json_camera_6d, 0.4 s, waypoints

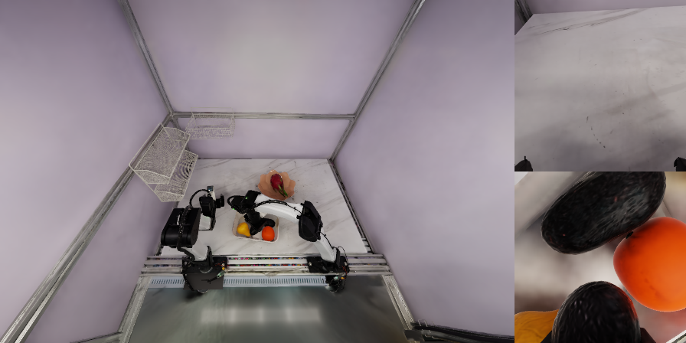R -2 291 804, 11 70 71, 69 46 -56, 48. L -277 153 950, -14 -41 90, 99 -2 15, 93. Camera 890, 2 -64 -77
{"right": {"position": [-0.002, 0.291, 0.804], "rotation": [0.715, -0.551, 0.431, 0.690, 0.457, -0.561], "gripper": 0.048}, "left": {"position": [-0.277, 0.153, 0.950], "rotation": [0.043, -0.910, -0.413, 0.989, -0.021, 0.148], "gripper": 0.093}}

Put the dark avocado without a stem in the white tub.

{"right": {"position": [-0.006, 0.304, 0.820], "rotation": [0.684, -0.582, 0.441, 0.717, 0.423, -0.554], "gripper": 0.043}, "left": {"position": [-0.277, 0.153, 0.950], "rotation": [0.042, -0.909, -0.414, 0.989, -0.022, 0.148], "gripper": 0.093}}
